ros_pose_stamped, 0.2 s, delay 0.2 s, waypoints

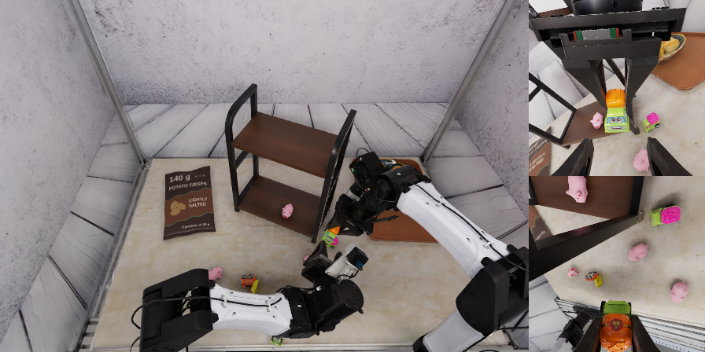R 293 -104 200, 7 47 -88, -33 -82 -46, 24. L 226 -81 199, 94 -27 -20, -33 -80 -49, 47. Camera -147 86 893, 67 0 -74, -1 -100 0
right_pose: {position: {x: 0.2932, y: -0.1040, z: 0.2000}, orientation: {x: -0.954, y: 0.173, z: 0.006, w: 0.244}}
right_gripper: {position: 0.0235}
left_pose: {position: {x: 0.2256, y: -0.0805, z: 0.1989}, orientation: {x: -0.711, y: 0.304, z: -0.629, w: 0.078}}
left_gripper: {position: 0.0469}

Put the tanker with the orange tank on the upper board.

right_pose: {position: {x: 0.2942, y: -0.1038, z: 0.1990}, orientation: {x: -0.955, y: 0.173, z: 0.005, w: 0.242}}
right_gripper: {position: 0.0131}
left_pose: {position: {x: 0.2605, y: -0.0917, z: 0.1950}, orientation: {x: -0.707, y: 0.300, z: -0.633, w: 0.099}}
left_gripper: {position: 0.0474}
